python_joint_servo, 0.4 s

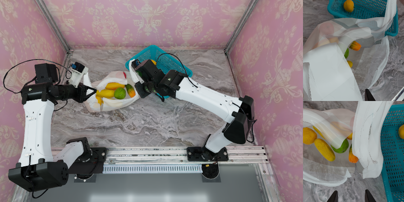R joints 56 89 83 -44 11 14, 260 25 243, 51 42 -75, 62 -78 -2, 33. L joints 11 56 64 -67 39 28, 228 239 260, 51 -54 -67, -53 -81 25, 28. Camera -164 -15 872, 48 -1 -88, -1 -100 1
right.servo_j([0.980, 1.554, 1.457, -0.764, 0.195, 0.237])
right.gripper.move(0.033)
left.servo_j([0.190, 0.978, 1.112, -1.172, 0.684, 0.483])
left.gripper.move(0.028)

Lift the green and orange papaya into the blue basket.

right.servo_j([1.142, 1.842, 1.707, -0.787, 0.360, 0.424])
right.gripper.move(0.022)
left.gripper.move(0.018)
